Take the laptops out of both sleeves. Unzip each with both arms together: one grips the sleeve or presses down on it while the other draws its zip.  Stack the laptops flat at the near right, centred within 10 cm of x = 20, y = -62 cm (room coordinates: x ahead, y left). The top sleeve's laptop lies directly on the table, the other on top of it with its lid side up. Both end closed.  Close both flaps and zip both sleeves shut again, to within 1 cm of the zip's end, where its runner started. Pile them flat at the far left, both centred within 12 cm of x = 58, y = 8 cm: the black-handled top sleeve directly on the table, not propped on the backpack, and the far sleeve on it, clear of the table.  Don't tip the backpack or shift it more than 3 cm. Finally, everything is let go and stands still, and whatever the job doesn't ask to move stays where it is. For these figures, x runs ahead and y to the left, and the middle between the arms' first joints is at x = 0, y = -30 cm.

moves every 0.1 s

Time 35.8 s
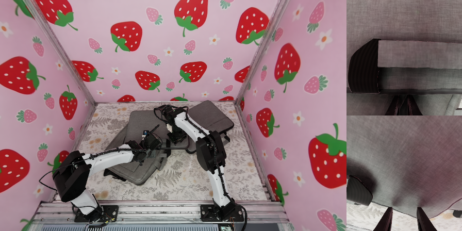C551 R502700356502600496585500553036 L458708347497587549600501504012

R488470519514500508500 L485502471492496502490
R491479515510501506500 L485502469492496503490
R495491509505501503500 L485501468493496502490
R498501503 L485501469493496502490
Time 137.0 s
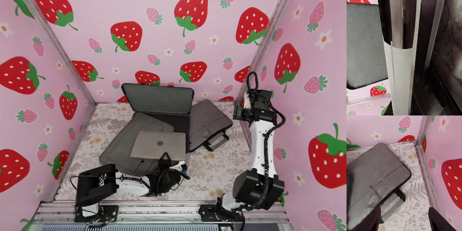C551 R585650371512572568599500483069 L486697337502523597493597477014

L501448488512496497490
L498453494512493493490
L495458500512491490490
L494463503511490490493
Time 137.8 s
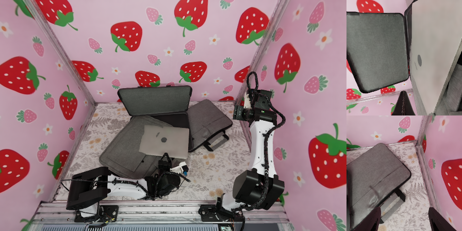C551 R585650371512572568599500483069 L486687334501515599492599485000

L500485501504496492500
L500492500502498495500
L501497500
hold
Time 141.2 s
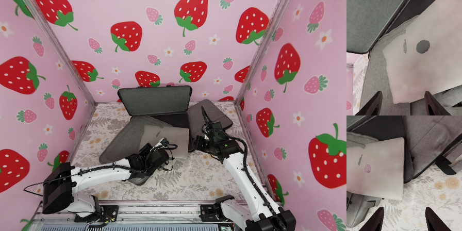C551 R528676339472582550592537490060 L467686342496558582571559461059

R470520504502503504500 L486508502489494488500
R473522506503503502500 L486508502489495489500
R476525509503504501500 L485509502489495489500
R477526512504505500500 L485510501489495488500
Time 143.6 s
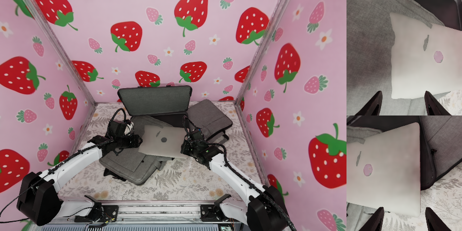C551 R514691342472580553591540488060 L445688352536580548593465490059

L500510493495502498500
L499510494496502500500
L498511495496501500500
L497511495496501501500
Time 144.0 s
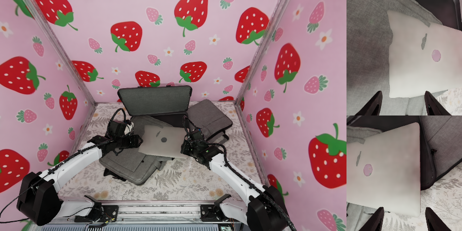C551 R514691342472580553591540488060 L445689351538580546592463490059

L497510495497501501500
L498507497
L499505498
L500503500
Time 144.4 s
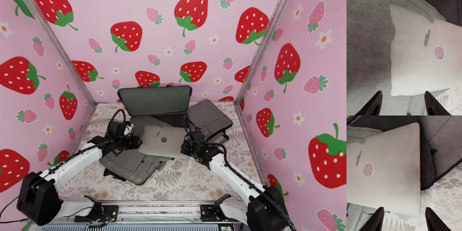C551 R514691342472580553591540488060 L445690350538581544592462491059

L500502500
L500502500
hold
hold
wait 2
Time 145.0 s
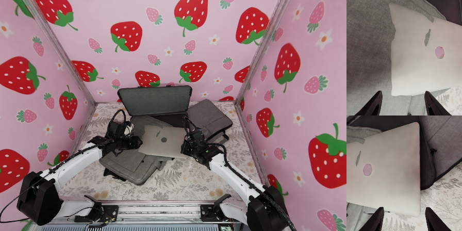C551 R514691342472580553591540488060 L444691350538582544592463490059

hold
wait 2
R498514498 L500514500
R496528497500501499500 L500528499
R494535497 L501533500
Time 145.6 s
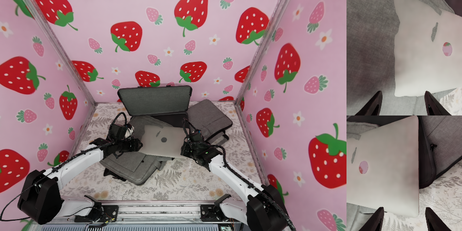C551 R514696340472581551591539488060 L444698348536584541593464491059

R493533501 L505527504
R494523507503502501500 L508513509505499497500
R495517509504503501500 L509507510506499497500
R495509509504502501500 L508501510506499497500
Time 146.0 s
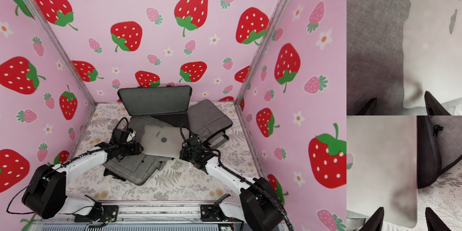C551 R512703340472582551592539488060 L444705348536584541593464491059

R496505508503502501500 L507498508505499498500
R490503507502502500500 L513498505503499498500
R484504506 L519498502
R480503506 L523498501
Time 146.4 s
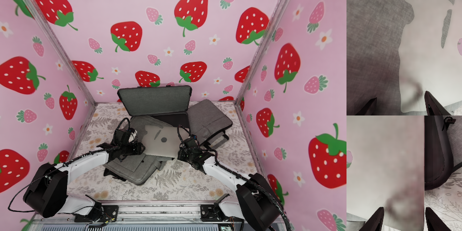C551 R509706339472582550592538489060 L447705349537582543593464489060

R480497510503503501500 L523498500
R486492512504504502500 L516497501
R487492510504502502500 L515496500
R488487509503501502500 L516489499499501496500
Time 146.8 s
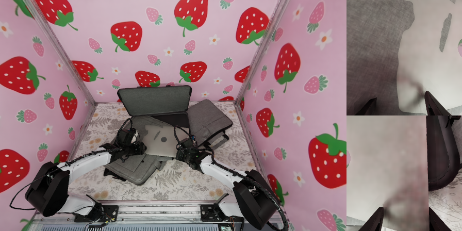C551 R508706340475583550592536486061 L447706350533583546594467492060

R488481509503500503500 L516483499499501496500
R488475508504499503500 L516478496499501495500
R488471507504498503500 L516473494500501495500
R488471502505497504500 L516472487500500494500
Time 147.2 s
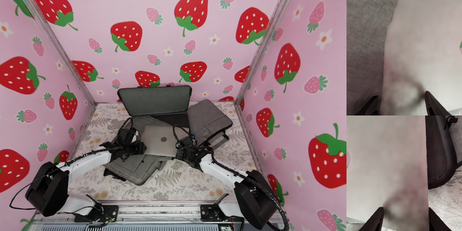C551 R508704340476584549593535485060 L447705349532584544595468493060

R488471499505495504500 L515470481501498494500
R487474495506492505500 L514473474502496494500
R486477494506491505500 L513479470502494494500
R484482491506489505500 L511485467502493494500
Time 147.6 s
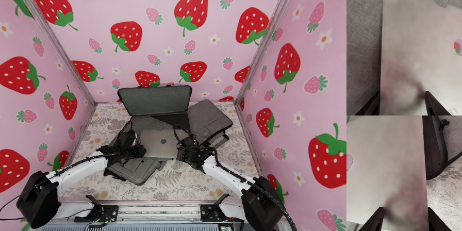C551 R510700336476584548594533489060 L448700341529584546595469497060

R482486488505488506500 L510488466501492493500
R482491489505488507500 L510493469501492493500
R481495490504488508500 L510496473501492493500
R481500495504491508500 L510500484501494493500
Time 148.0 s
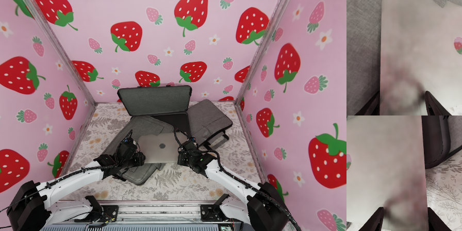C551 R510702331473585546595532495060 L448702331526584548595469503060

R480502500505493508500 L510503493501496493500
R482499505506495508500 L508500500502497493500
R485496509507496508500 L508497502503498493500
R494493510507497507500 L500494503503499494500
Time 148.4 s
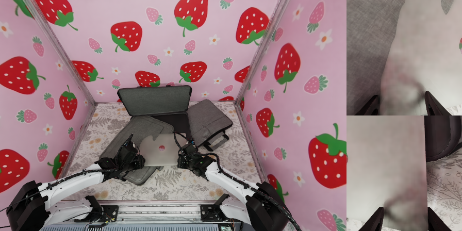C551 R509705329471585544594533498060 L448705329525584547595469506060

R503492511506497507500 L491492503503499494500
R509486510506497507500 L486485502503500494500
R514483508505498505500 L483480502504500496500
R512470503503497502500 L488463500503501497500
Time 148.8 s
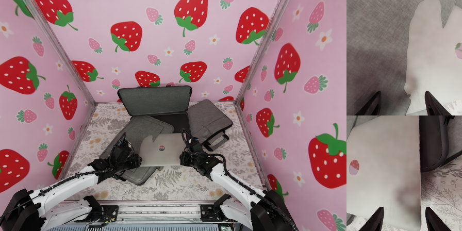C551 R513700332465580549592539501060 L443702330529582549593463507060

R511459498500497500500 L490451497
R505465498499497500500 L495458499
R502478498 L497471499
R502498495497498498500 L496492495
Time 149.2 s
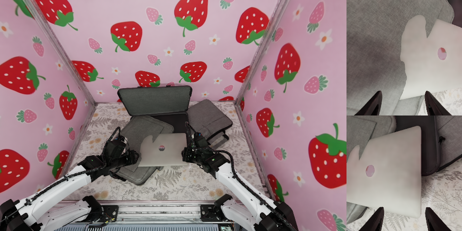C551 R514690333463579550591540503060 L442692330530581550592462505060

R502504495496499498500 L497497495
L499494499
L499492501
R499498503 L500492502
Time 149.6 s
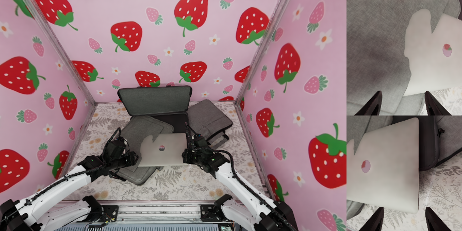C551 R515691331464581547592539503060 L441693329529583548593464506060

R499498503 L501491502
R500497503 L502492502
R500498502 L501495502
R500498501
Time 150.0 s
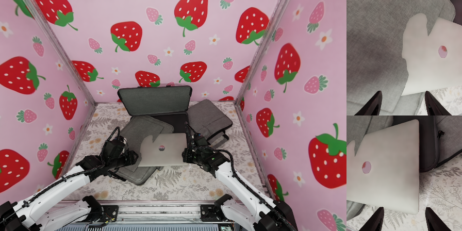C551 R515691332464581547592539503060 L441691329530582549593462505060

hold
hold
hold
R512493501501500500510 L506489493500500500486
R524487501501500500510 L512478485500500500486
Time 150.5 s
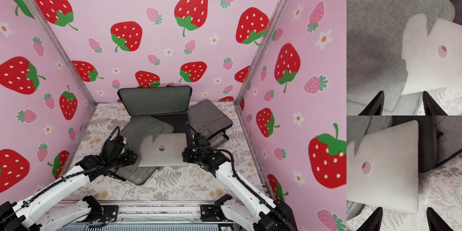C551 R517690333465581548592539502066 L442689329531582549593463504051

R533481501501500500506 L516469480500499500492
R534477499502499498500 L515478482502500505500
R534479497501498496500 L510493487503500510500
R531483495500497495500 L506505491503500514500
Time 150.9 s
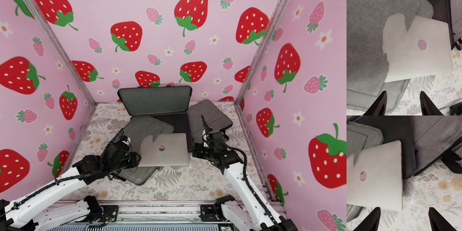C551 R529682335468579552592538499070 L450680323532580551593464497047

R532484497500498493500 L505509495504500516500
R532484498501499492500 L506506498506501517500
R530484500502499492500 L506503499507502516500
R531485504502500492500 L506502500508502516500
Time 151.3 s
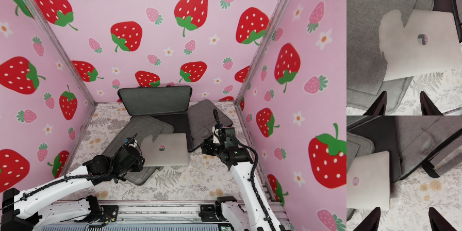C551 R541675337476579556595531497070 L454681321524582553597478490047

R531485507501500492500 L506503500508503517500
R530486509501500493500 L506503500508503517500
R529485511501500493500 L506503500509504518500
R529485513502500493500 L506503500509505518500
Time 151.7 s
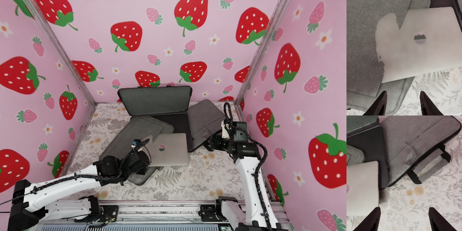C551 R552669342485579559597524493070 L459681320516581557598492483047

R527485514502500493500 L505503500509505518500
R527486517502500493500 L505503501509505518500
R527485519502501493500 L505504501510506519500
R526486519502501493500 L505503500510506518500
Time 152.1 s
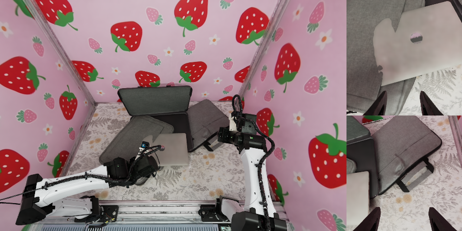C551 R562663348492578562598517492070 L463682320509578562597508476047

R527486521502502493500 L505504500510506519500
R529486523503503493500 L506503500510506519500
R528486524503503493500 L505503501510506519500
R529486526503503492500 L505504501510507519500
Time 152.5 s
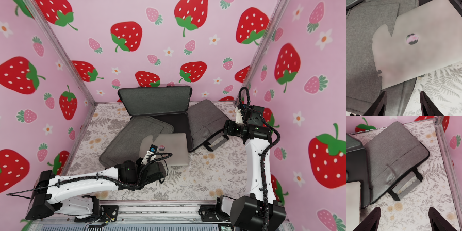C551 R570658355498577564599512489070 L467682319503574567592523470047

R529484529504504492500 L504504501510507520500
R529484529504504492500 L504503501510507519500
R529484531504504492500 L505504501510507519500
R529484533504504492500 L505504501511507520500
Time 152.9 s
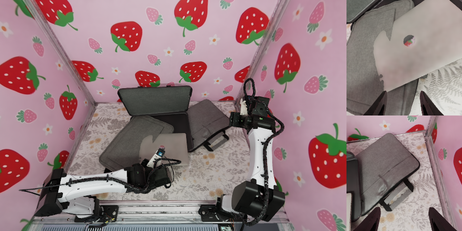C551 R578653364504575566599506487070 L470683319498570572585538465047

R528485532504504492500 L505504500511507519500
R519491521503504494500 L506506500512508521500
R511496511502503496500 L506506500513509523500
R506498504501502497500 L508508501514510525500
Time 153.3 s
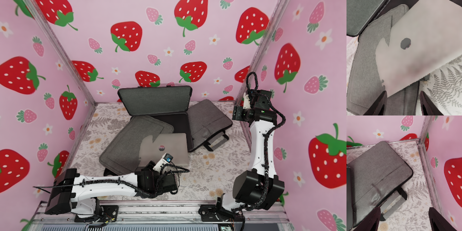C551 R583651370509573568599502484070 L474686318494563578575554461047

R504498504 L508509501514511526500
R504498504 L508509501514511526500
R503499504 L508509501515512526500
R502499503 L509510502515512526500
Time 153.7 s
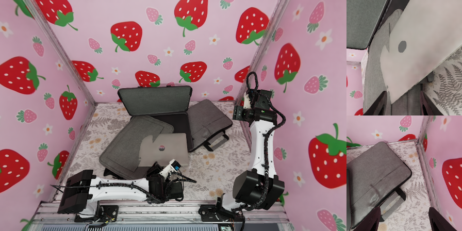C551 R584650370511573568599501484070 L477689318490555583558571460047

R502500503 L508512502515512525500
R501500502 L507515502515512525500
L506517501515512525500
L503520500515512526500
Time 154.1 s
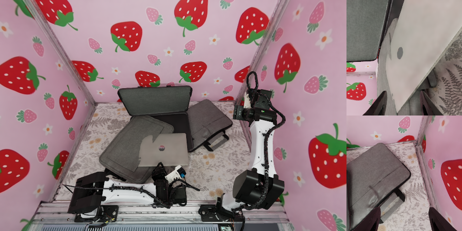C551 R585650371512572568599500483070 L481694318491542590534587463047

L502520500514511524500
L501517499513510520500
L500513499511508516500
L500511499510507514500
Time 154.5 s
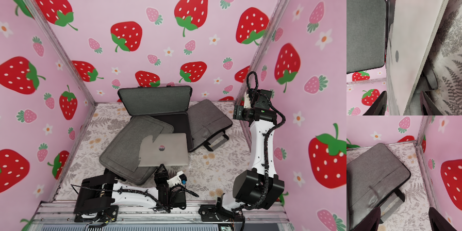C551 R585650371512572568599500483070 L482698319493534594515593468047

L499511499509506513500
L498513499509505513500
L498513498508505512500
L498513498508504511500
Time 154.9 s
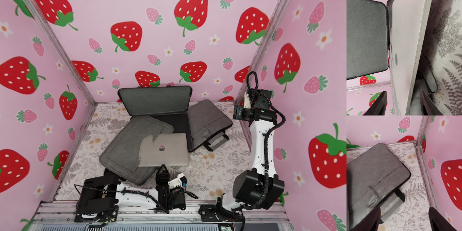C551 R585650371512572568599500483070 L483701319495529596506596471047

L497510497507503509500
L496507497506502507500
L495506497505501506500
L494505497504501505500
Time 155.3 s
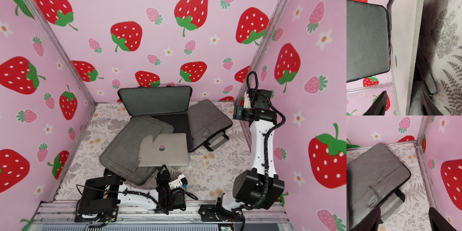C551 R585650371512572568599500483070 L484702319496527596503596473047

L493505497504501505500
L493506497504501505500
L495505498503500504500
L497503499503500503500
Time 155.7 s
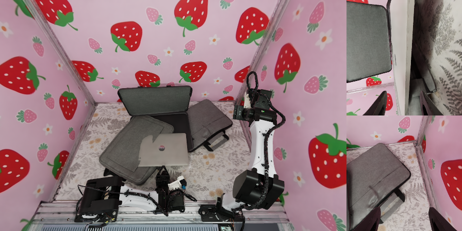C551 R585650371512572568599500483070 L482703318496524597499597476047

hold
hold
hold
hold
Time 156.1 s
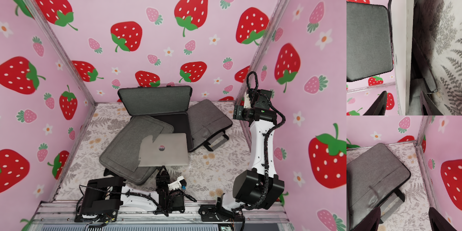C551 R585650371512572568599500483070 L482703318496523597498597477047

hold
L499507514
L499512527501500500500
L501510525
L507502528501500497500
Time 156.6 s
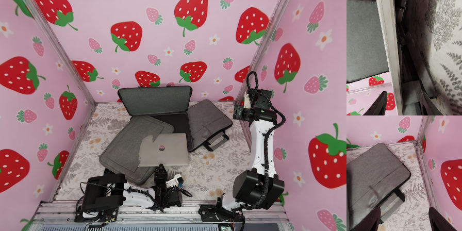C551 R585650371512572568599500483070 L479707323494521597495597478047

L513498526500502495500
L511500527500502496500
L509502527499502497500
L511502523498503497500
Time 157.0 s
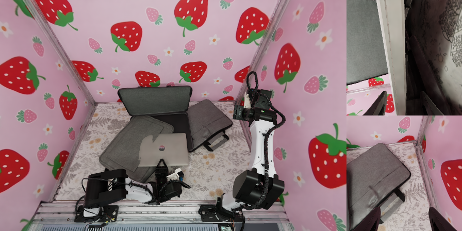C551 R585650371512572568599500483070 L479708331493520598496598480047

L511501515498504497500
L510501513498504497500
L509501512498503497500
L507502514498503498500
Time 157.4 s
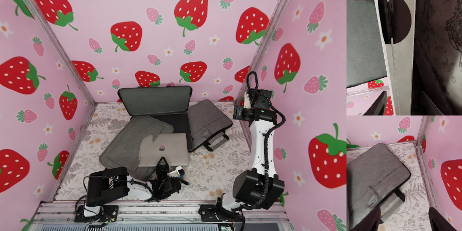C551 R585650371512572568599500483070 L480708334494520598496598480047

L506502514498502498500
L506502514498503498500
L506502513498503498500
L506502511498503498500
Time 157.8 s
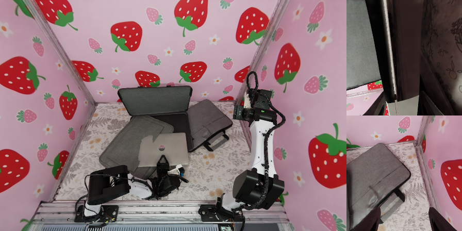C551 R585650371512572568599500483070 L481708336495520598496598479047

L505502509499502498500
L504502507499502498500
L504502506499502498500
L503501506499502498500
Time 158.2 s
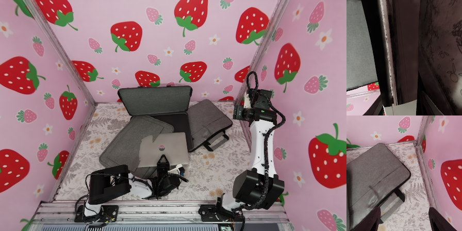C551 R585650371512572568599500483070 L481708337495520598496598480047

L504501506498501498500
L503501505
L503500504
L503499502
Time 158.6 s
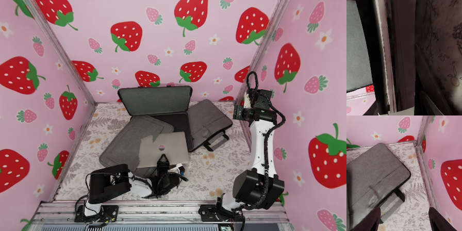C551 R585650371512572568599500483070 L481709338496522598497598478047

L503499502
L502499501
hold
hold
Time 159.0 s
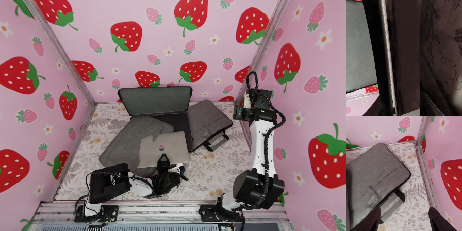C551 R585650371512572568599500483070 L482708338497522597497597478047

hold
hold
L500497499501500499460
L500495500501500499460
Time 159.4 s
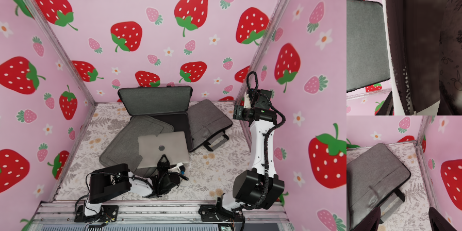C551 R585650371512572568599500483070 L482706339495520598500598480022

L500495500501501500474
L497506497498504504484
L497506497498504504484
L498506497498503504484
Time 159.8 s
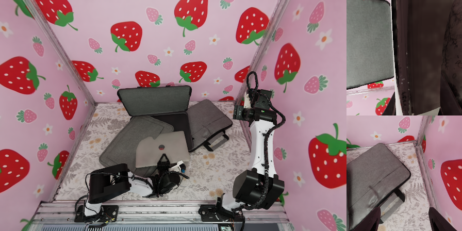C551 R585650371512572568599500483070 L482705339494517598501598483016

L498507497498503504490
L498507497497503504490
L498507497497503504490
L498507497497503504490
L498507497497503504490
L498507497497503504490
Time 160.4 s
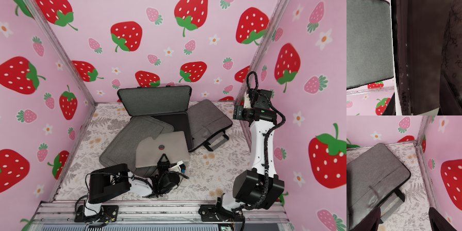C551 R585650371512572568599500483070 L482705339495517598501598483016

L498506497498503504490
L499506498498502503490
L500506498498502503490
L501505499498502502490
